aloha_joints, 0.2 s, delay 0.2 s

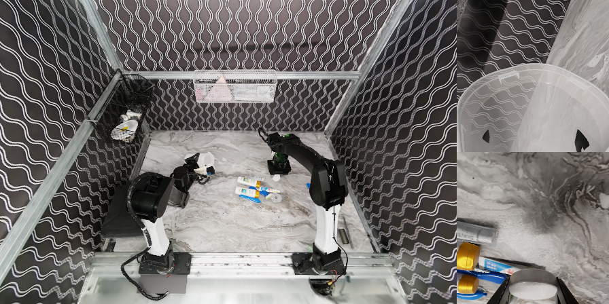R joints 19 121 101 -72 2 17, 379 -183 72, -3 -4 -100, 3 -100 4, 39. L joints -10 107 30 68 11 65, 437 194 113, 92 -36 -15, -29 -37 -88, 76. Camera -126 58 886, 63 0 -78, 0 -100 0
[-0.177, 1.868, 0.532, 1.189, 0.191, 1.129, 0.81, 0.326, 2.115, 1.757, -1.251, 0.037, 0.302, 0.42]

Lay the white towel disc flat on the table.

[-0.177, 1.868, 0.532, 1.189, 0.191, 1.129, 0.37, 0.172, 2.282, 1.912, -1.438, 0.003, 0.026, 0.36]
